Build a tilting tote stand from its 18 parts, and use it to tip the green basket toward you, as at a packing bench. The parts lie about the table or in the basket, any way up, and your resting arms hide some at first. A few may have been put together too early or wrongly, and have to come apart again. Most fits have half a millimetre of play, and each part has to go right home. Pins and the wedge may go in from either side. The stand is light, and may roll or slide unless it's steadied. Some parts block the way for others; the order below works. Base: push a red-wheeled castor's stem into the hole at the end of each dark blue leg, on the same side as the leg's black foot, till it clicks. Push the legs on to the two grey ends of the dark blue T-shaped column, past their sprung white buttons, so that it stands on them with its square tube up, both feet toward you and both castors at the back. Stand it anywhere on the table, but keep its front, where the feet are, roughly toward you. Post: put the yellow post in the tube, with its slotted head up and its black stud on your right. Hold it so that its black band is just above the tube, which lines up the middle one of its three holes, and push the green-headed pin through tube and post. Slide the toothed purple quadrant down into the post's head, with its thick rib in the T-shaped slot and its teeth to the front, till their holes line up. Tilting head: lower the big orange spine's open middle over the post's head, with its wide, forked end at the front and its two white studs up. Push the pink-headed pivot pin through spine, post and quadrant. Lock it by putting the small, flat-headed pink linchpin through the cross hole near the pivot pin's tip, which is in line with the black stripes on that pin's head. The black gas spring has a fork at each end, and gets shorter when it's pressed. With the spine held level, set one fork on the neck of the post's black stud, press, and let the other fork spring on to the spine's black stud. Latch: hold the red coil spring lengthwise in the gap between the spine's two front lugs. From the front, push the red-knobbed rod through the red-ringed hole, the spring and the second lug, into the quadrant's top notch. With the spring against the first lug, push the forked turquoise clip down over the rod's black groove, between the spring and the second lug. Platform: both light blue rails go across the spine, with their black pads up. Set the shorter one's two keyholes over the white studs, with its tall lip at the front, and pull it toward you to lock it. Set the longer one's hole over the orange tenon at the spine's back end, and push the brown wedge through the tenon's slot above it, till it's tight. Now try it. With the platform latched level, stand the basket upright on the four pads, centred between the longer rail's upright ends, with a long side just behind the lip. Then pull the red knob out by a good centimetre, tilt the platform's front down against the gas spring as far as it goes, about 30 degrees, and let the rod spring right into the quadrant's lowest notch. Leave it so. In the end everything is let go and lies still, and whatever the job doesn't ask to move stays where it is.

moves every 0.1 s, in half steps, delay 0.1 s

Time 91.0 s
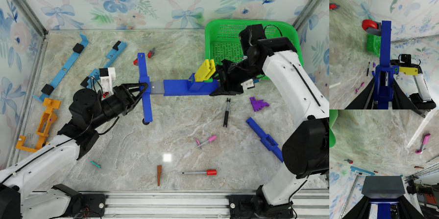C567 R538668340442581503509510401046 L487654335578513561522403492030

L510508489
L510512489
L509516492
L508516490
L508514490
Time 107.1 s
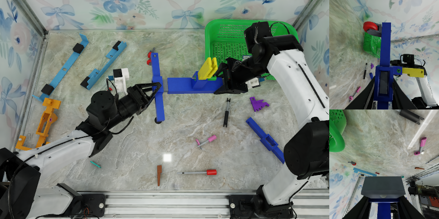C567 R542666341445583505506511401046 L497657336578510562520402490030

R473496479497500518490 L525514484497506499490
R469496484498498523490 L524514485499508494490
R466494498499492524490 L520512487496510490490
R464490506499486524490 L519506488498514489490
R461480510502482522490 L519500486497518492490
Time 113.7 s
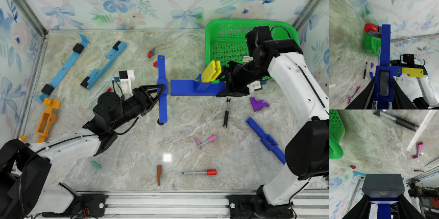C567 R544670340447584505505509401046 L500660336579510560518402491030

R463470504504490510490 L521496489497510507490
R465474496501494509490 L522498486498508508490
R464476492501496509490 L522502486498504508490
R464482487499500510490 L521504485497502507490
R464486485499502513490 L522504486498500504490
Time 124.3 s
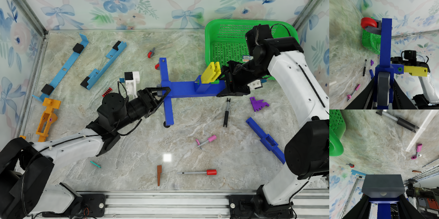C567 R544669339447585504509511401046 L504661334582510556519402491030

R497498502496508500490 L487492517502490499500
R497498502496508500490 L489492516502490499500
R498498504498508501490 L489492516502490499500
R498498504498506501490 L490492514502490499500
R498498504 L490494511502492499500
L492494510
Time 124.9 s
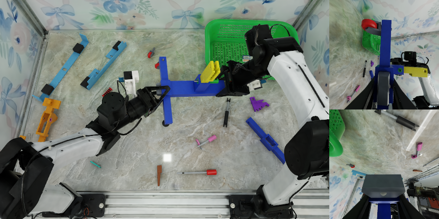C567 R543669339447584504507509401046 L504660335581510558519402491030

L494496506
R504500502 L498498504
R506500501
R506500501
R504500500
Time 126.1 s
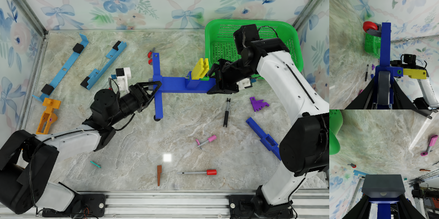C567 R536672344446584506504510401046 L497663341579508560517402491030

R458566517491500494490 L455576519491504501500
R452572521491500494490 L451582516491504501500
R451570524493500493490 L450582517493504500500
R455562523495498492490 L453574515494504499500
R453560527496498493490 L450572517494502499500
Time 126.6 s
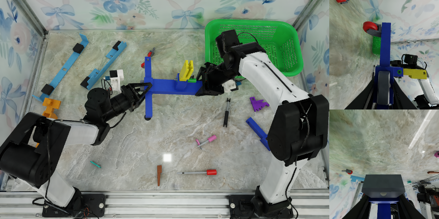C567 R528684348447585503502504400046 L488676346581511558516401495030

R451554528497498492490 L449566520
R459546525499498494490 L456556516499502498500
R465542524500498493490 L463552516
R473536521501498494490 L469544515500502500500
R478532521501498494490 L472540513
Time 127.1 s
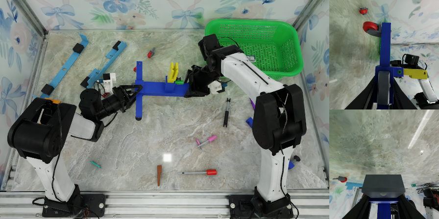C567 R519694351449586499501500400046 L479686350581512557514401499030

R482526516 L479534508
R490528514501498494490 L486534504500500500500
R496528509501498494490 L493534500
R498528508503498493490 L493534500
R498526508503498493490 L494532499
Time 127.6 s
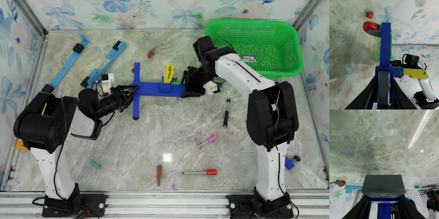C567 R517698353450586498500498400046 L477691352582511556513401500030

R497528507501498494490 L493532497
R499530506 L495534496501500502500
R500534504 L493538497
R502528503 L495532496
R501522502 L494526494
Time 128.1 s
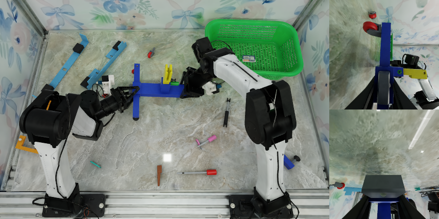C567 R516700353450587499500499400046 L476694353582510557512401500030

R503518501 L494520494
R502518499 L494520494
R502518499 L494520494
R503518501 L494520494
R504518500 L496520493
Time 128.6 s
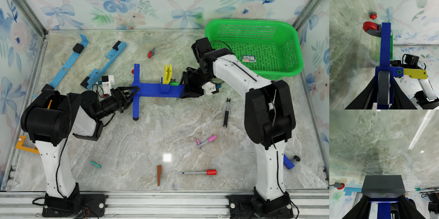C567 R516701354450587499500499400046 L476694353582510557512401500030

R504514500 L497516495
R504508500 L499508494
R504504500 L499504494
R506502499 L500504496
R507502500 L501502497
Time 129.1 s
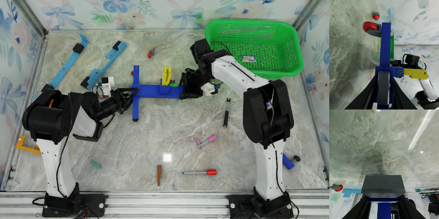C567 R516702353450587498501499400046 L475696353581510557512401500030

R507502500 L501502497
R507502500
R509502499
R507502500
R507500500
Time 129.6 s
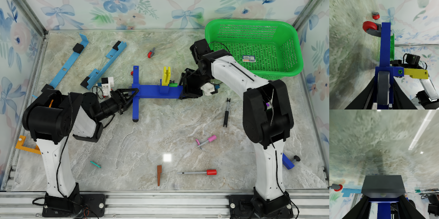C567 R515702354451587499502500400046 L475696352581511557513401499030

R507500500
R506500501
R506500501 L500500500497500499514
R506500501 L500500500497500499514
R505500504 L501500502496500498508
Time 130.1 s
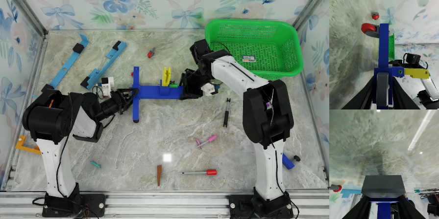C567 R516703352452587497502497400046 L475697352581511557515401498039

R500498514506502501490 L500500500492500495500
R499496517508502502490 L500500500492500495500
R499496517508502502490 L500500500492500495500
R498496515506502501490 L500498500495500496500
R500496512 L501498502
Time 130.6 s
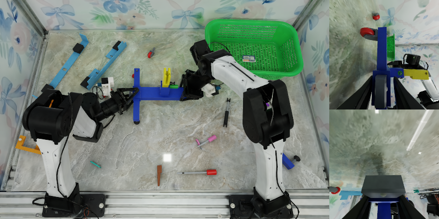C567 R516703352452588497502498400046 L475697352581511557514401499043

R500498507
R500498504
R499498506
R500498504
R499498503
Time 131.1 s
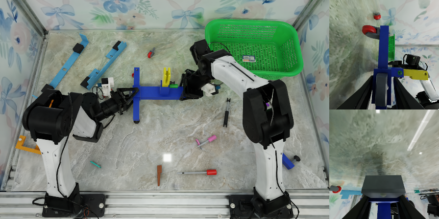C567 R516703353452588497502498400046 L475697352581511557513401501043

R499498503
R498498504
R499498503
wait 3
L485498488
L473498479
L467496473
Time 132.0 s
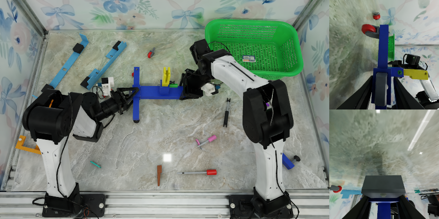C567 R516703353452588498502498400046 L475697351582511557513401501043

L465492475
L471482480
L479478482508502502500
L482478486508502502500
L482478486508502502500
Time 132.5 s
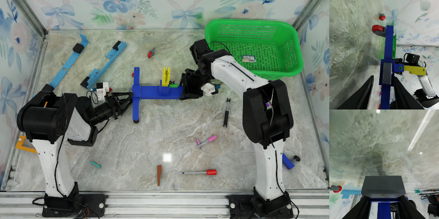C567 R516703353452588498502498400046 L470698348581513557513401504043

L482482486508502502500
L482484486506500501500
L486482490507500500500
L490482492508500502500
L494482494508500502500
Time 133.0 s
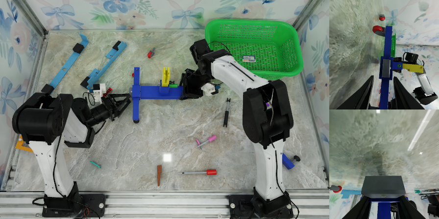C567 R516703353452588498502498400046 L467698346582513556513401504043

L495482496508500502500
L495482496508500502500
L495484496508500502500
L496486498507500500500
L497492499
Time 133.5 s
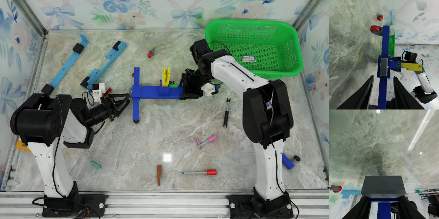C567 R516703353452588498502498400046 L467696346582511557513401501043

L497496499
hold
hold
hold
hold
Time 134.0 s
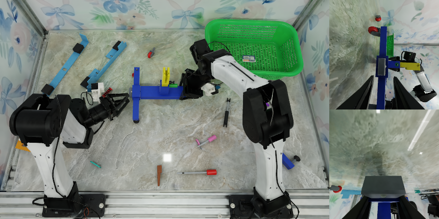C567 R516703353452588498502498400046 L467695346582511557513401500043

R500508500
R500512500
R500518500
R500524500
R499528498
R499530498
R500528496
R502526492
R504522491
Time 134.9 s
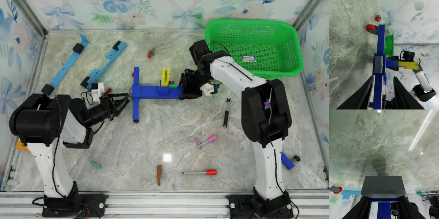C567 R516705354452587499502500400046 L467695346582511557513401500043

R504520491
R504518491
R504518491
R504518491
R504514491
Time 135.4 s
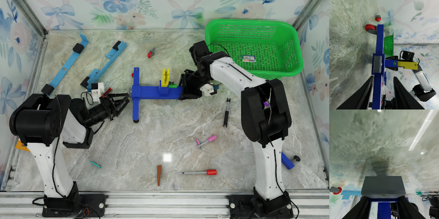C567 R515705354451587499502500400046 L467695346582511557513401500043

R506512491
R506510491
R507510493
R507510493
R507508493
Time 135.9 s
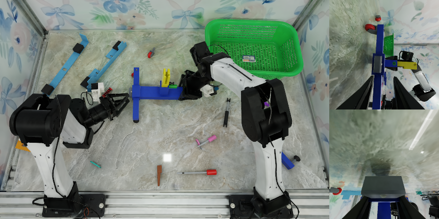C567 R515706354450586499502500400046 L467695346582511557513401500043

R507508493
R507508493
R507508493
R506508494
R506508494
R507506496
R505506497
R505506497
R505506497
R505506497
R505506497
R505506497
R505506497
R505506497
R505506497
R502504496
R502504496
R502504496
R502504496
R502504496499500498514
R502504496499500498514
R502504496499500498513
R499498506
R499496510
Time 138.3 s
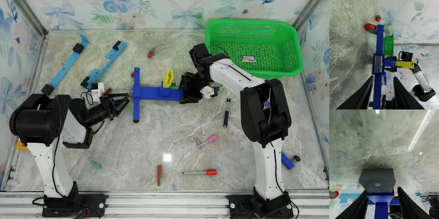C567 R516707352452588497502498400059 L467695346582511557513401500043

R499496510
R499496510
R496496509
R495496508
R496496505
R495496503
R497496502
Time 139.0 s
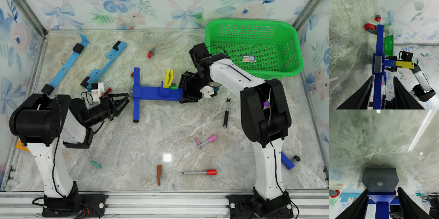C567 R516707353452588498502499400059 L467695346582511557513401500043

hold
hold
hold
hold
R512470500 L494484501507498515500
R523442500 L486466504514494529500
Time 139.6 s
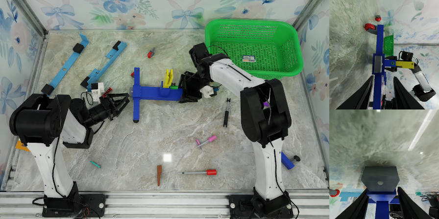C567 R515707353451587498502499400059 L467695346582511557513401500043

R537428491506494499500 L486462527519494542500
R549418484512488497500 L490478551520492551500
R550434474517480494500 L496518573508494551500
R549462462518474491500 L503538583503494550500
R545490458516472488500 L505544579500496545500
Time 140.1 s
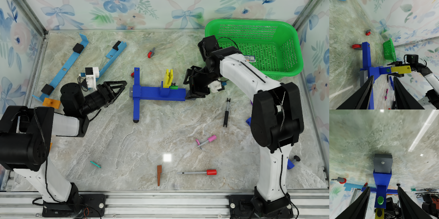C567 R522695351451587501509506401059 L465684357576520562537408484043

R551504457518470484500 L508544577501500547500
R556502461523466483500 L509552579500500549500
R549494472524472485500 L507556564498500542500
R550490478527468486500 L509558563497504544500
R552492474528466485500 L509560567499506548500
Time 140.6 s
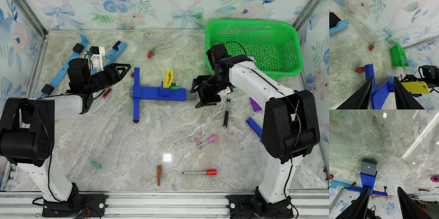C567 R529696343455590499526512404059 L466683372571531564555420478043

R546496479522470486500 L507552557498504542500
R550498474524468485500 L510552557500508545500
R553498472525464484500 L512560561499510548500
R549500472519470486500 L510558550498508542500
R546496479519472486500 L511562552496508535500
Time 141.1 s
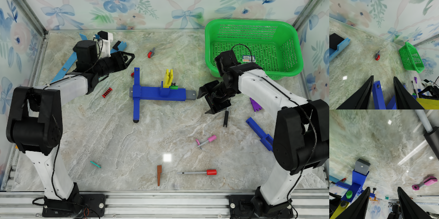C567 R537696336460592502545521413059 L468685386564543563571436471043

R542496481519472486500 L512566554493506530500
R546500471518470484500 L516566575495508529500
R538498481516476488500 L511560552493506523500
R539496483516476488500 L514562548493506523500
R541498479515474486500 L516566552492506524500
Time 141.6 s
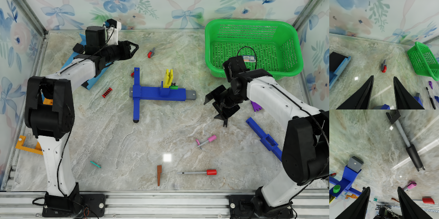C567 R543696331464593504559526423059 L470689400560550562578447467043

R547500470515470483500 L521568572495508526500
R538500478513476487500 L517566546492508521500
R544500472514470484500 L510564513489506516500
R553502464514464482500 L503558489487504513500
R565502453515456479500 L504548491492502510500
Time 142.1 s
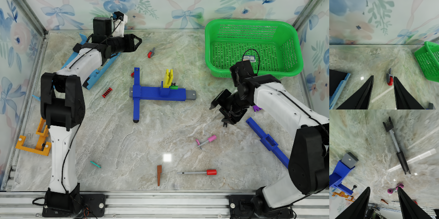C567 R549696327468595505572528436059 L473693410558555560581454464043

R570500449517452478500 L504542495494502509500
R569500448516448476500 L505538497494502506500
R569504445513446475500 L505534497494502506500
R569504445511446476500 L503524498
R571506444508446476500 L502508499
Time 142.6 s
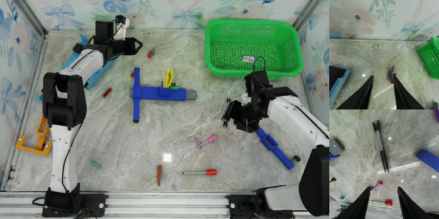C567 R562695317476597508590525463059 L473699409556560557583456465043

R573504443508444476500 L501494502
R573504443507442477500 L500492504
R574504444505442478500 L500492504
R573506450502442477500 L499494503
R570506457501440478500
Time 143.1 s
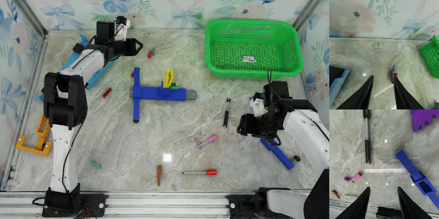C567 R574695309484598508598517490059 L473698409556560558583456465043

R567506460498440478500
R564506467496438479500
R559506470494438480500
R556504477494442483500
R549504481493446485500
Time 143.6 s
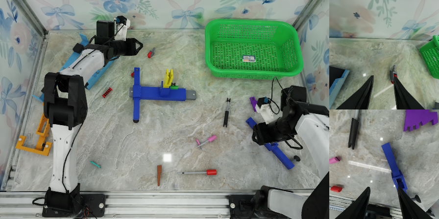C567 R586696305493600506597506523059 L473698409556560558583456465043

R541504486493454488500
R533502493493462488500
R529498498494470490500
R528498499495474492500
R528498496495478492500
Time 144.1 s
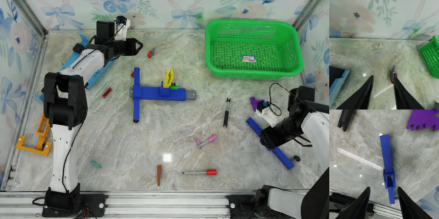C567 R593697304497600503589501545059 L473698409556560558583456465043

R527500495494480494500
R526498496494480494500
R518498496494486494500
R511498495495490496500
R507500493495496496500
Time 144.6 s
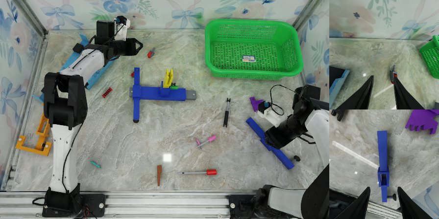C567 R596696304499600502584499554059 L473698409556560558583456465043

R506500491495498496500
R505500492493498497500
R505500492
R504500495
R502500496
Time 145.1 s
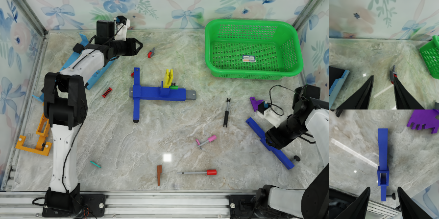C567 R597696304500600501583499556059 L473698409556559558583456465043

hold
hold
hold
hold
hold
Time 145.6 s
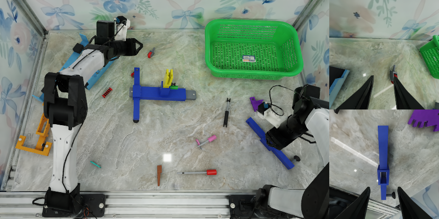C567 R597696303501600499583500556059 L473698409556560558583456465043

L514506489506502513500
L525514480511504529500
L536518471515506543500
L542498474521508548500
L536478487527510551500
L525472494528508549500
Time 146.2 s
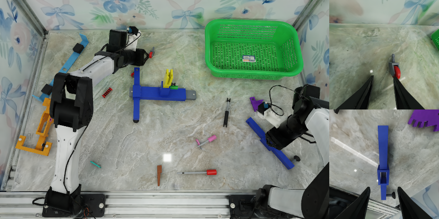C567 R597696303501600499583500556059 L481708402546569556587475459043

L506472501523504540500
L499476506518502533500
L499478510517502527500
L501482509513502525500
L503482508511500517500
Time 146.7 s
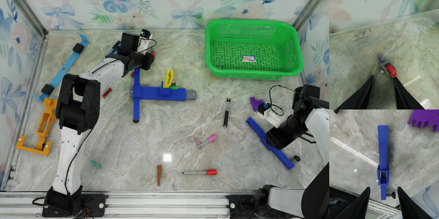C567 R597696303501600499583500556059 L484709401536571560588495453043

L504486510507500512500
L502490515505500508500
L503492520504498507500
L506500520503498505500
L503514512
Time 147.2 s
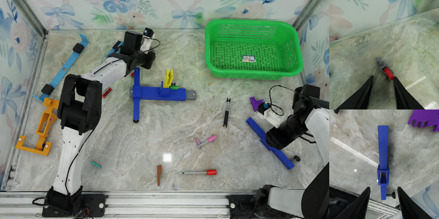C567 R597696303501600499583500556059 L485707403535570563588499452043

L500520504497498507500
L498516501497498507500
L499508503
L500502504
L500502504
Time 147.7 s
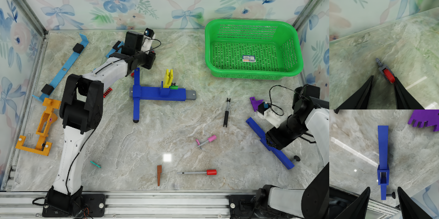C567 R597696303501600499583500556059 L485709404534570562588499453043

L499502503
L498506501
L497508499
L497506499
hold
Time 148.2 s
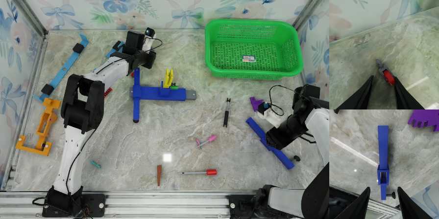C567 R597696303501600499583500556059 L485709404532571562588501453043

hold
hold
hold
L500496500502500499460
L500496500502500499460
L500496500502500499480
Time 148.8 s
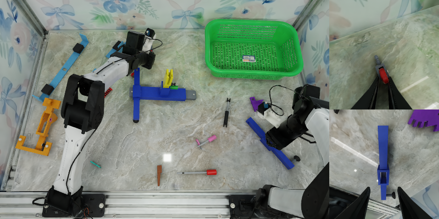C567 R597696303501600499583500556059 L485709404532571562588501453019

L500498500502500499484
L500498500502500499484
L500498500502500499484
hold
hold
hold
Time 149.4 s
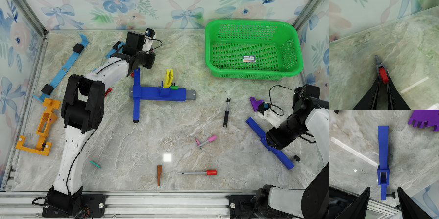C567 R597696303501600499583500556059 L485709404532571563588502453017

hold
hold
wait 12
L499498498498500501522
L499498498498500501522
L500498500500500500518
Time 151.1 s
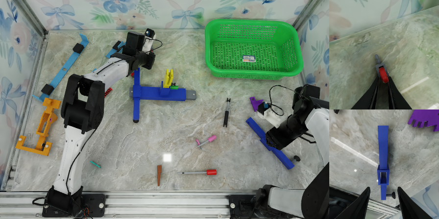C567 R597696303501600499583500556059 L485710404532571563588502453028

L502494503
L502496503
L502496503
L502496503
L502494503
L502496503
L502496503
L502496503
L502496503
L502496503
L502496503
L502496503
L502496503
L502496503
L502496503
L501496502
R499524498500500500494 L502492503502486499500
R497550499501500502494 L503488505502472499500
R496568498500500500495 L504482507502460499500
R496572493 L504478510503452498500
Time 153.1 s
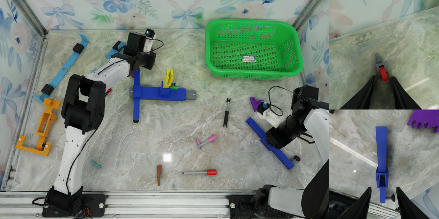C567 R597700304501600500583500556053 L486710404528571564591502458037

R497546499 L496482509503462498500
R502536503 L486490508502458499500
R501536502 L482498504498452501500
R500532496 L485502510498454501500
R497524492 L484514512498458501500
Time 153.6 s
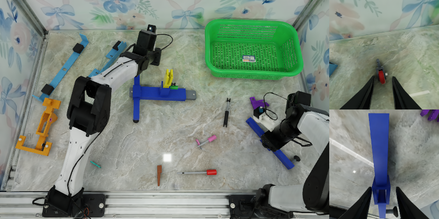C567 R597709304501600500583499556052 L488701406513568573598501481037

R499512494 L484546508493470504500
R496508490 L474576504487478506500
R497508488 L471584502485484507500
R496508486 L475572497488488507500
R497506488 L481560500492492505500
